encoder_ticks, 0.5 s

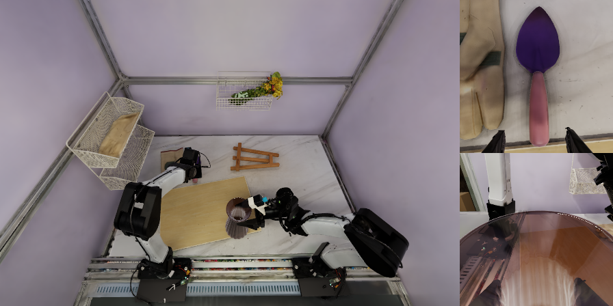R joints 40 79 20 48 -52 -8, 156 11 170, -7 99 -12, 100 7 -2, 64. L joints -14 98 61 -21 -13 -18, 413 236 84, 56 7 -83, 13 -99 0, 51. Camera -124 55 882, 64 -1 -77, -1 -100 1
2503,2944,2280,2589,1454,1957,64,1885,3163,2744,1811,1905,1844,51

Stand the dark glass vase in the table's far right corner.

2503,2792,2408,2292,1453,1948,23,1885,3163,2744,1811,1905,1844,50
